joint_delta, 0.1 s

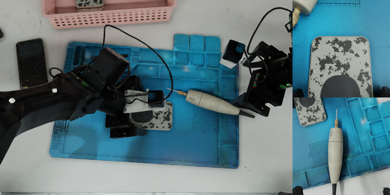R joints 2 82 62 -59 -27 -64, 270 -214 142, 15 46 -88, 94 -35 -2, 86. L joints -39 107 52 -11 30 47, 240 1 18, -3 -61 -79, -100 5 0, 86. Camera -5 -6 859, 32 0 -95, 0 -100 0

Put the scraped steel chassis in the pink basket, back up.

R500500500500500500501 L502516512493500502501
